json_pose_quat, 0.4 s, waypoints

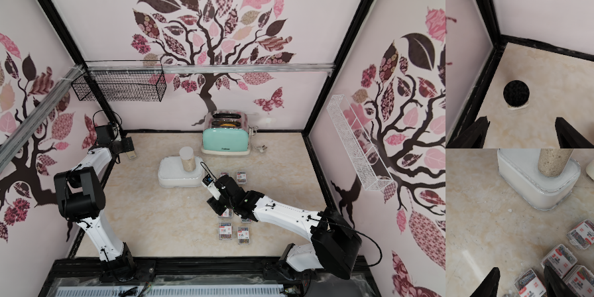R 241 -17 139, 45 53 -72, 77 -64 0, 50. L 525 439 154, 72 18 -67, 25 -97 1, 71. Camera -129 -60 899, 64 0 -77, -1 -100 -1
{"right": {"position": [0.241, -0.017, 0.139], "rotation": [0.157, -0.840, -0.393, -0.340], "gripper": 0.050}, "left": {"position": [0.525, 0.439, 0.154], "rotation": [0.047, -0.907, -0.116, -0.403], "gripper": 0.071}}

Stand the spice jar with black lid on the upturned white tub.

{"right": {"rotation": [0.157, -0.840, -0.394, -0.339]}, "left": {"position": [0.570, 0.459, 0.101], "rotation": [0.057, -0.902, -0.120, -0.411], "gripper": 0.070}}
